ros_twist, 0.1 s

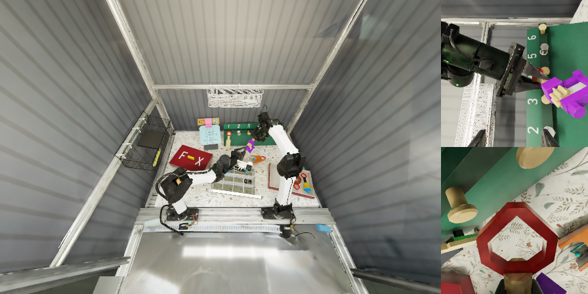R 465 -199 202, 37 18 -91, -52 -77 -37, 16. L 316 -97 255, 67 -74 5, 3 -4 -100, 44. Camera -147 49 897, 61 1 -79, -1 -100 -2

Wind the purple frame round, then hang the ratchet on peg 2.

right_twist: {linear: {x: 0.003, y: 0.078, z: -0.028}, angular: {x: -0.46, y: -0.52, z: 0.21}}
right_gripper: {position: 0.000}
left_twist: {linear: {x: -0.076, y: 0.007, z: 0.074}, angular: {x: -0.29, y: 0.60, z: -0.29}}
left_gripper: {position: 0.044}
